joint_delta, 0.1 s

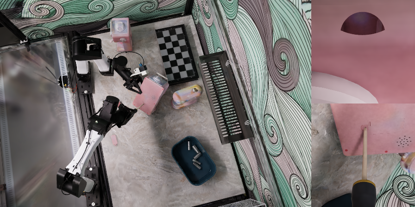R joints 60 94 80 -44 24 -75, 261 22 208, 60 23 -76, 58 54 61, 24. L joints -3 102 15 74 49 -42, 318 159 110, 60 -79 -14, -42 -46 78, 46. Camera 343 -236 1417, 3 23 -97, 99 -13 0

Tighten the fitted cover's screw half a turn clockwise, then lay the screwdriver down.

R509478445573521342476 L496499500495505508455
